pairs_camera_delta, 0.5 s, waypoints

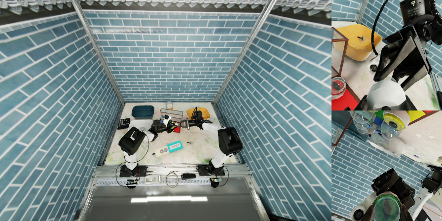R 119 127 857, -96 15 25, 10 98 -18, 30. L 83 132 849, 94 -17 29, 33 31 -89, 40. Camera 891, 1 -63 -77

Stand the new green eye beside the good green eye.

R: position x=+0 y=-1 z=-1 rotation rx=+0.4 ry=-0.4 rz=+0.3 grip=-9 | L: position x=-1 y=-1 z=+1 rotation rx=+0.1 ry=+0.1 rz=-0.3 grip=+17
